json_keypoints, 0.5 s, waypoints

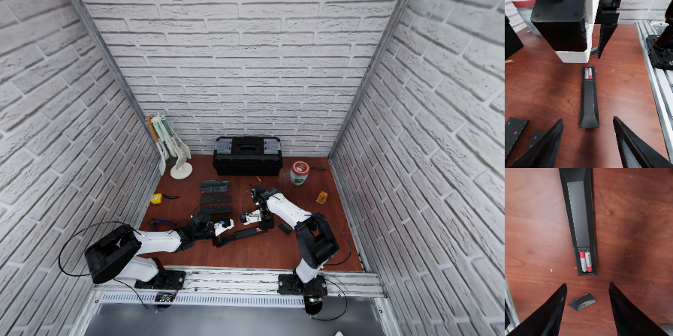R 244 -140 74, -2 7 -100, 98 18 0, 59. L 197 12 72, 25 -81 -52, -96 -28 -3, 69. Camera -112 -102 932, 63 2 -77, 3 -100 -1
{"right": {"points": [246.0, -149.2, 193.6, 205.3, -147.5, 74.0, 282.8, -133.0, 73.8]}, "left": {"points": [166.3, 109.5, 134.7, 153.8, -0.6, 70.4, 239.7, 24.3, 73.4]}}

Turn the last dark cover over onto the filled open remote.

{"right": {"points": [236.4, -201.0, 189.2, 197.9, -184.9, 69.8, 276.9, -199.1, 69.4]}, "left": {"points": [161.1, 135.3, 187.7, 154.9, 15.8, 142.1, 237.8, 34.0, 171.2]}}
